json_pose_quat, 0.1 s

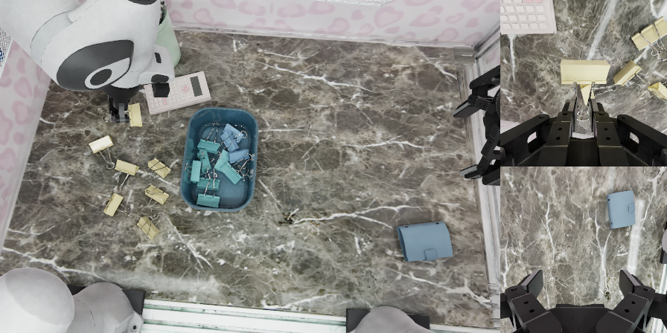R 335 -305 313, 1 1 -100, -100 -2 -1, 85. L 426 308 125, -15 40 -90, -94 -33 1, 15. Camera 147 -3 754, 28 2 -96, 8 -100 0
{"right": {"position": [0.335, -0.305, 0.313], "rotation": [0.007, -0.713, 0.701, 0.001], "gripper": 0.085}, "left": {"position": [0.426, 0.308, 0.125], "rotation": [0.122, -0.794, 0.566, 0.184], "gripper": 0.015}}

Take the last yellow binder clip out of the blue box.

{"left": {"position": [0.448, 0.339, 0.117], "rotation": [0.175, -0.746, 0.620, 0.166], "gripper": 0.000}}
